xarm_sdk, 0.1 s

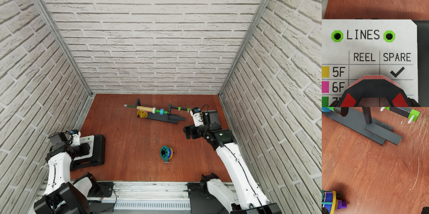R 266 -229 229, 60 26 -76, 33 -94 -6, 93. L 196 409 94, 47 11 -88, 23 -97 0, 66. Camera -112 -58 881, 63 0 -78, 1 -100 0
right.set_servo_cartesian([266.4, -229.3, 229.1, -175.2, -40.5, 16.3])
right.set_gripper_position(850)
left.set_servo_cartesian([196.3, 408.9, 94.1, -180.0, -28.8, 13.3])
left.set_gripper_position(602)

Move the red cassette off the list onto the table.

right.set_servo_cartesian([258.6, -209.6, 242.0, -157.7, -36.0, 4.4])
left.set_servo_cartesian([193.6, 400.0, 125.6, -182.4, -28.0, 14.0])
left.set_gripper_position(540)
